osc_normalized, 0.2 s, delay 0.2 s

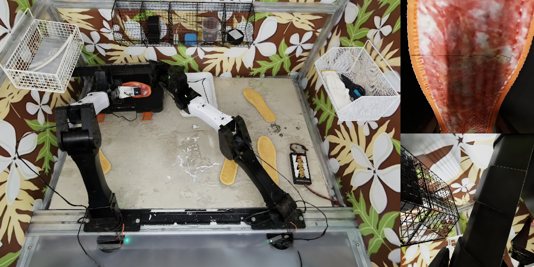R 577 190 221, 72 69 2, -27 31 -91, 40. L 572 359 86, 75 4 -65, -65 -3 -76, 57. Camera -147 8 871, 52 -3 -85, -2 -100 2

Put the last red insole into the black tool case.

[0.000, 0.000, 0.000, 0.000, 0.000, 0.000, 0.19, 0.002, 0.001, 0.004, 0.000, -0.006, 0.008, -0.25]
